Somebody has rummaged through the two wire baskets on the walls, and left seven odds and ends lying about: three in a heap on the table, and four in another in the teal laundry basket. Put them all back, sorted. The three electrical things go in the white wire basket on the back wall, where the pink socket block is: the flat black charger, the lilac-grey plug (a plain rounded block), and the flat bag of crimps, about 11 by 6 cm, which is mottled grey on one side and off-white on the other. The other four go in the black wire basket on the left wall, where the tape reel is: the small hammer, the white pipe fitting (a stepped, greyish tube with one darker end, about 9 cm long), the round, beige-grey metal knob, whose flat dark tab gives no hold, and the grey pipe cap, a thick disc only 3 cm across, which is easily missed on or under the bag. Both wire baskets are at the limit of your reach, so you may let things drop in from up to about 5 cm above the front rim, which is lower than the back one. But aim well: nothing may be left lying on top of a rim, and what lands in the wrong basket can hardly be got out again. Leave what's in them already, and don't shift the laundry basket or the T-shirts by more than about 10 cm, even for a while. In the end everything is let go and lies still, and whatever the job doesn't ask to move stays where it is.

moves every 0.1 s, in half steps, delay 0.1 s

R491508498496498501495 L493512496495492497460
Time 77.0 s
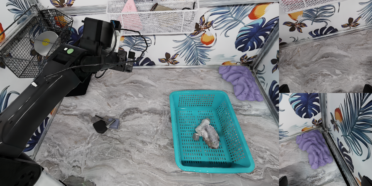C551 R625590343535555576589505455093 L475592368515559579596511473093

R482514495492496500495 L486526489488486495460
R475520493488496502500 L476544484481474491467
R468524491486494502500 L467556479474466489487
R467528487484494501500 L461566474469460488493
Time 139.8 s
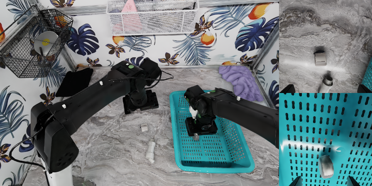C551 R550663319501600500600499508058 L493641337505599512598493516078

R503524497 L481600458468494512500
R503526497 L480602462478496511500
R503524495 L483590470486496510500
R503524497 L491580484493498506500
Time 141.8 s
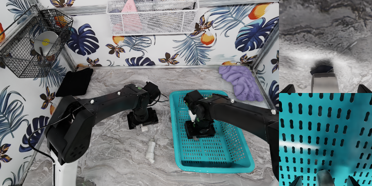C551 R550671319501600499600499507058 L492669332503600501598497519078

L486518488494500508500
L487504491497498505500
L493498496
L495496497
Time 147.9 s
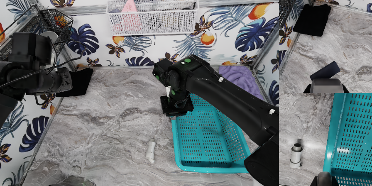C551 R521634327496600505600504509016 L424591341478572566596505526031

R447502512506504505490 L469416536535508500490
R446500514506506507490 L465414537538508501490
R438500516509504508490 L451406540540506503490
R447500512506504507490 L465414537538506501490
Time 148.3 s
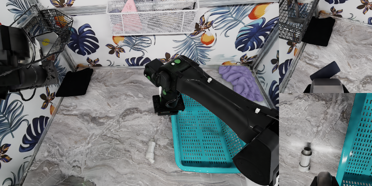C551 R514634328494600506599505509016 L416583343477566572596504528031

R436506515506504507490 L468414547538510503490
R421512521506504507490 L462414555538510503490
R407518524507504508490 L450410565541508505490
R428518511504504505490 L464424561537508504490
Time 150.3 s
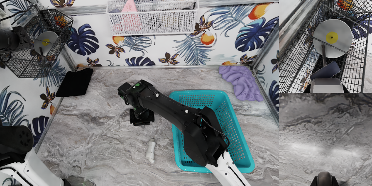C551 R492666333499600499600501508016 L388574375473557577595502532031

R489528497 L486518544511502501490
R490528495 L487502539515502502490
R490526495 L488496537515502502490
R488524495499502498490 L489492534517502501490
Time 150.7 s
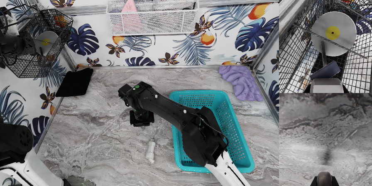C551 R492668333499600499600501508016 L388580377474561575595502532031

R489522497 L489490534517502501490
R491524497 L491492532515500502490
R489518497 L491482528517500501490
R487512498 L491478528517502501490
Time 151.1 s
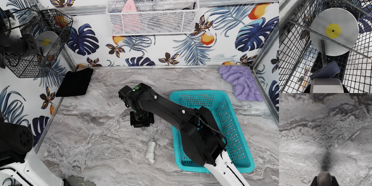C551 R492670333500600499600500508016 L387582378474561575595502532031

R489512497 L493478527517502501490
R489512497 L493478527517502501490
R489512497 L493478527517502501490
R488510495 L493478525517502501490
R491506497 L492478523515502502490
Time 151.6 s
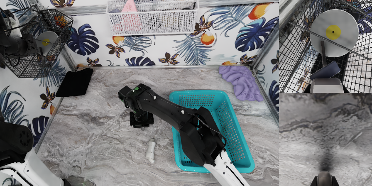C551 R491671332500600498600500507016 L387582379473560576595502532031

R494500500 L493482519513500500490
R497496503 L498482515511502501490
R499496504 L499488511506502500490
R501496502 L500496506
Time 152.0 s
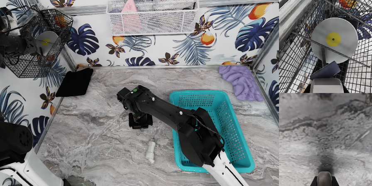C551 R490671332500600499600500507016 L386579381473555579595501531031

hold
hold
hold
R502500501499500498522 L501502502500500500540
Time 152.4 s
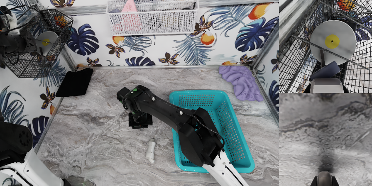C551 R490671332500600499600500507016 L386579381474555579595500531031

R502500499499500498522 L501502502500498500540
R502500499499500498518 L501502502500498500533
R504502499 L499508498
R504502499 L501510496
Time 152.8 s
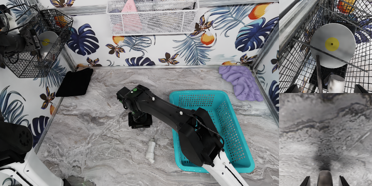C551 R490671333500600499600501507036 L386578382474553580595500531070

L501510498
L501510498
L501510498
L501510498
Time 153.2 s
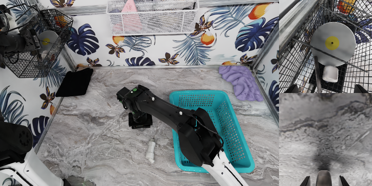C551 R490671332500600499600500507036 L386578382474553580595500531070

R501472502503500503500 L515496475498502501500
R501446502506500505500 L528482452502504501500
R501444502506500505500 L527478450
R499418504511498509500 L537460435507504502500
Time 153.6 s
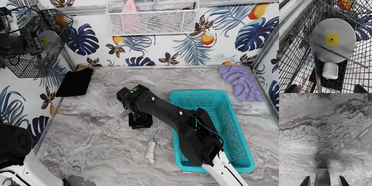C551 R491670332501600498600499507036 L388579378474554580595500531070

R497396505514496512500 L545456432509506503500
R497374505519496515500 L556460427509506503500
R497388505517496514500 L544462445509506503500
R499386504519494513500 L547468446503506503500
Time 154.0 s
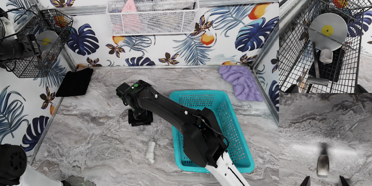C551 R490660332497600502600503507036 L394574368476552582596500528070

R501388502519490509500 L550484443494506502500
R506382500521488508500 L562504434484508501500
R504394499519488507500 L551508439483506499500
R521398492519488507500 L550512435481504499500
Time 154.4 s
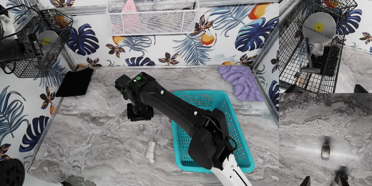C551 R491649333494599508599506510036 L402572361479554581597501524070

R535406485518488503500 L552518430479504500500
R550410479517486501500 L565518422477506501500
R538422489516488504500 L549512433484504501500
R550442487513488500500 L547520434484502501500
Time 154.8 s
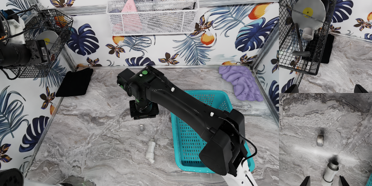C551 R496638329493599511599505514036 L412574353483562577598503519070

R561462482510488497500 L548532438480502502500
R582472476507488494500 L560546436475504501500
R564466489510490497500 L543536448480502502500
R557460496514490504500 L539542449482500501500
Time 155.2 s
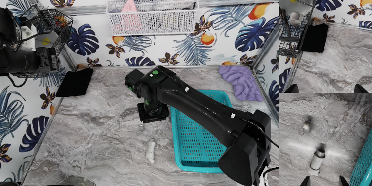C551 R507637324498600509598501518036 L422579346487569571599504514070

R554466492516490506500 L542546450482500501500
R566474483516488504500 L555554448479504500500
R550470493516490506500 L539540457484502501500
R551470495519490507500 L536542458484500501500
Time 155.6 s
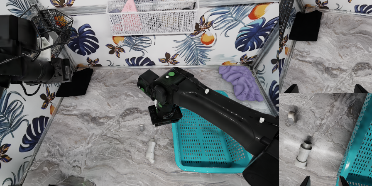C551 R516635320498599510598500522036 L430586341490575565599505510070

R558474493519490509500 L537546458482500503500
R574478482519488507500 L550554452480502502500
R556474492519490507500 L536542460484500503500
R539472499519490507500 L532542459484498503500
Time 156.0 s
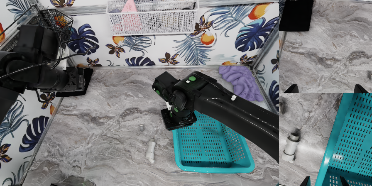C551 R526634316496599514597500524036 L439594337492581558600506506070

R530480502517490508500 L536544458484500503500
R536488495514490504500 L547556455480502504500
R529486498514492504500 L532544461484500503500
R527482498514492506500 L531544464484500503500
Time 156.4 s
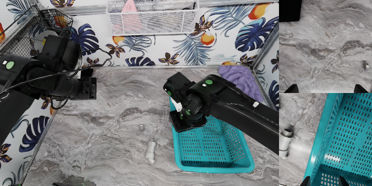C551 R531633315495598517596501527036 L448601332494586551600505502070

R529484498514492506500 L535550463482500503500
R538486493514494504500 L548562459478502504500
R528484496512494505500 L535552464481502506500
R524484497512492507500 L534554467481500506500
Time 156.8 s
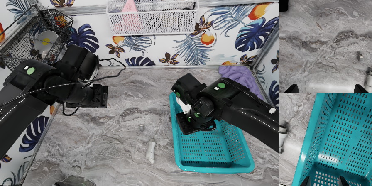C551 R536633313494598519596500529036 L456607328496589545600505498070

R524486497512492507500 L537556464478500504500
R529490491512492505500 L548566459476504505500
R521486494512494505500 L535556464478502504500
R520486496512494507500 L537556464478502504500
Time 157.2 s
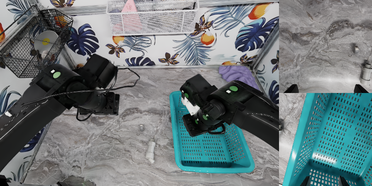C551 R540632312494598521595500530036 L463615324496593537600506495070

R522488496511494507500 L544554464480504502500
R527490492510494505500 L554564457475506501500
R517490495510492505500 L542554465480504502500
R515490494510492505500 L542552465479504500500
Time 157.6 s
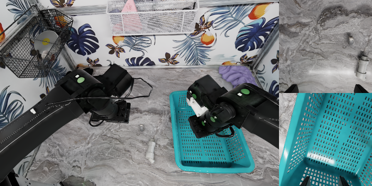C551 R544631311494597523595499531036 L471623320497596529599506492070

R517492493511492507500 L547554463479504500500
R521492494511494507500 L556562456475506501500
R513490496511494507500 L543554462478504502500
R510488497511492507500 L541554463478504502500
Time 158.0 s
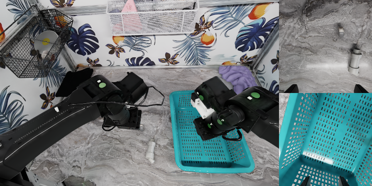C551 R548631309493597524595499532036 L480630316498598521599504488070

R509492495509492508500 L545554462480504502500
R515492494509494508500 L553562455475506501500
R512492497511494507500 L541552461478506502500
R509492495510494505500 L537554464478506502500
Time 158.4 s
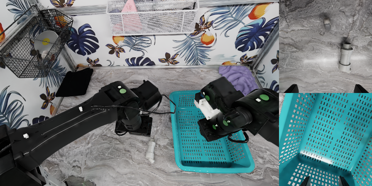C551 R550631309492597525595499533036 L489638312499599513599503485070

R509492495510492505500 L539556461478506502500
R512492497510494505500 L548566457475508501500
R510494497508494506500 L537554462478506502500
R509494495509494508500 L526560469484504503500
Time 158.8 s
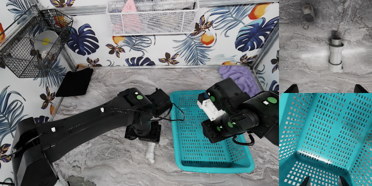C551 R552631308492596526594499533036 L496647308500600504598501481070

R511494495509494508500 L517568474488502502500
R511494495508494506500 L512568476490502503500
R509492495510492505500 L504574478491500505500
R508494493508492506500 L502568485495500504500
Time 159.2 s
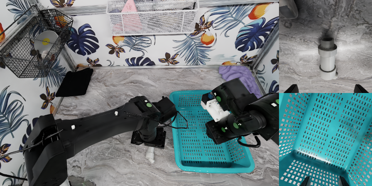C551 R555630307492596526594499534036 L499656307500600501598500480070

R508496493508494506500 L498558486
R508494493508494506500 L496552487
R505496494508494506500 L496544487
R505496494508494506500 L494540485495502504500
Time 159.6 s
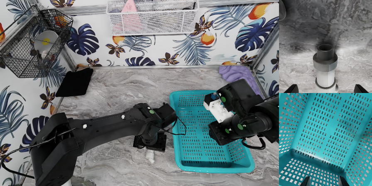C551 R557630306491596527594499535036 L500664307501600502598499481070

R503496495508494506500 L491536484493502504500
R503496495508494506500 L489532483493502506500
R503496497508494506500 L487530483493502506500
R503496497508494506500 L487530483493502506500
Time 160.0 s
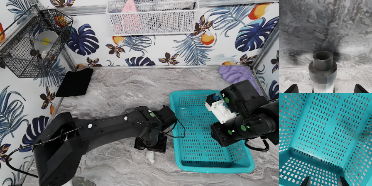C551 R558630306491596528593499535036 L500667307502600502598498481070

R503496497508494506500 L484532482494502508500
R501496498508494506500 L484528482492502509500
R499496498506496507500 L484522482492502509500
R498496499506496505500 L484516482492502509500
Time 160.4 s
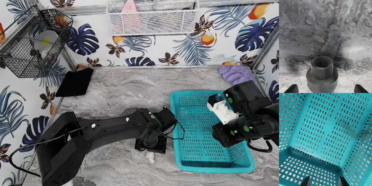C551 R559630305490596528593499536036 L500670307502600502598498481070

R496496499506496505500 L484512482494502508500
R495496497506496505500 L484512480492502509500
R495496497506496505500 L484512480492502509500
R496496499506496505500 L484510480494502508500
R496496501506498505500 L485508484493502506500
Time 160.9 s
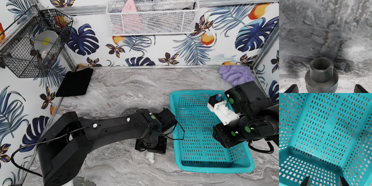C551 R559630305489595529593500537036 L500671306501600501598499481070

R497498505 L488504489495500506500
R499500504 L493500496
L496500499
L498498501
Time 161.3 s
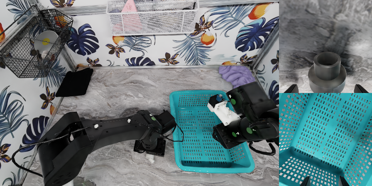C551 R558630305487594530593500538036 L498671305499600499598501480070

hold
hold
hold
hold
L502498501501500498460
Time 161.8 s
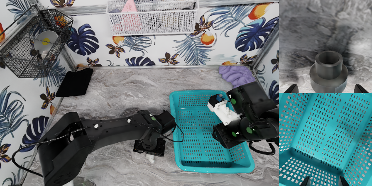C551 R558630305487594530593500537036 L498671304499600499598501480070

L502498501499500498460
L502498501499500498460
L501498502502500499463
L501498502502500499464
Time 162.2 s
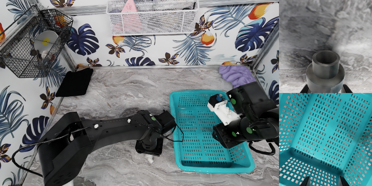C551 R558630305487594530593500537036 L498671304499600498598501480037

L501500502502500499464
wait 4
L501468502
L501438502
L484398511506498500490
L473364521514496498490
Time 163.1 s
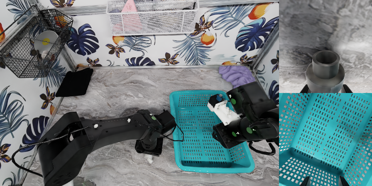C551 R558630305487594530593500537036 L498668304497600497598502480037

L443352532524492497490
L414360540532490501490
L393376546535488506490
L385388549536488508490
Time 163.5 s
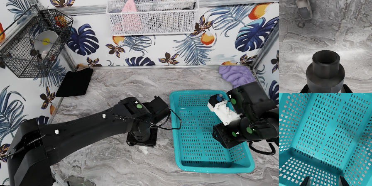C551 R558630305487594530593500537036 L490646310503599512599499486037

L385394547534490511490
L385396547534490511490
L386394546536490510490
L391388549538490509490
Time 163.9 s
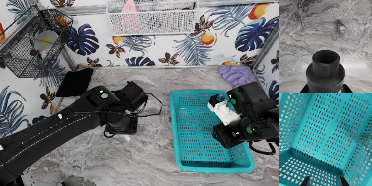C551 R558630305487594530593500537036 L473632317499596527600503494037

L394380550542492508490
L397374554543492506490
L397374554543492506490
L397374554543492506490
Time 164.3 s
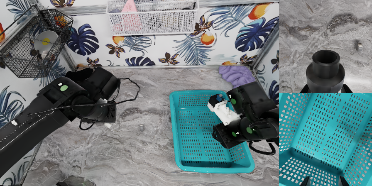C551 R558630305487594530593500537036 L457616324495590543600505502037

L401374552544492508490
L401372552544494508490
L403370554546494507490
L404366556547494505490
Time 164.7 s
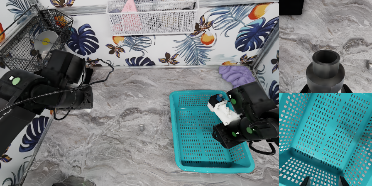C551 R558630305487594530593500537036 L440601331488582557599507511037

L408362556549496504490
L415358557551498502490
L420356559553500503490
L422356561553500503490
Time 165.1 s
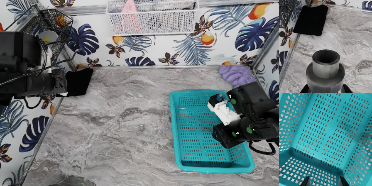C551 R558630305487594530593500537036 L423585337481570569598505521037

L421364571553500503490
L420368580553500503490
L431388585543502504490
L445400587535506504490
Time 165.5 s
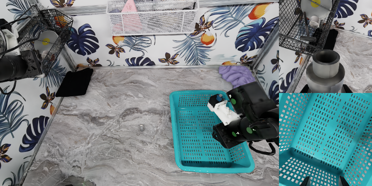C551 R558630305487594530593500537036 L407572346475558577596502529037

L459412581529508506490
L459430581526506505490
L459440581523504506490
L457444586523504506490
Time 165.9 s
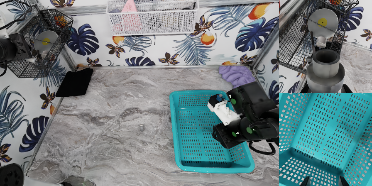C551 R558630305487594530593500537036 L400567358475555580596501529037

L471448563523504506490
L470454561523504506490
L467450564527504507490
L456444584532502509490
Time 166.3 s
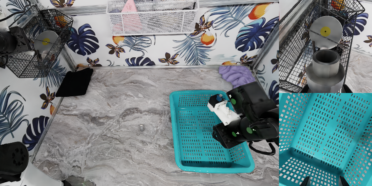C551 R558630305487594530593500537036 L394567367475554580595500530037

L464450569528502510490
L469470564523502508490
L473482556519502507490
L475476549521502506490
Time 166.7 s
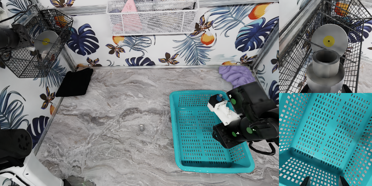C551 R558630305487594530593500537036 L389570376474553581595500531037

L479492542516502506490
L486498531512502505490
L491500526509502503490
L491482519514502504490
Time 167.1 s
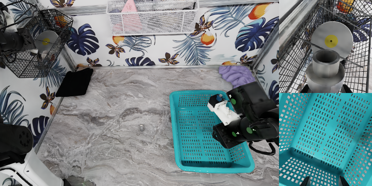C551 R558630305487594530593500537036 L387577379474556579595500532037

L491478519514502506490
L491482519514502504490
L492480517514502504490
L492476517514500506490
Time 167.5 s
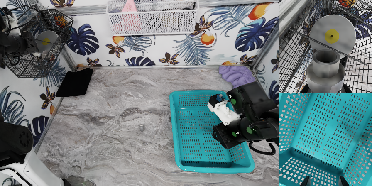C551 R558630305487594530593500537036 L387581380474558577595500532037

L492474517514500506490
L492466517516500506490
L494472514512502505490
L494478514509502502490
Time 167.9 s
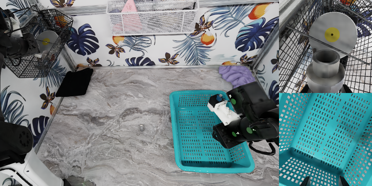C551 R558630305487594530593500537036 L387582380474558577595500532037

L496478514509502502490
L494478514509502503490
L494476514509500503490
L493478512509500503490
L494478514509500503490
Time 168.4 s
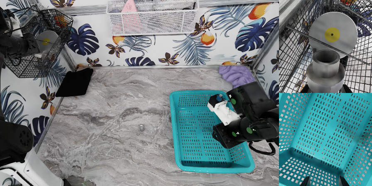C551 R558630305487594530593500537036 L387582380474559577595500532037

L496478514509502503490
L495476512509502503490
L497478509509502503490
L496478507509500503490
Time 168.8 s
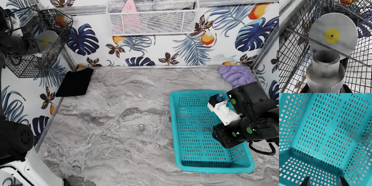C551 R558630305487594530593500537036 L387582381474558577595500532037

L497480505507500502490
L497484503
L498490501
hold
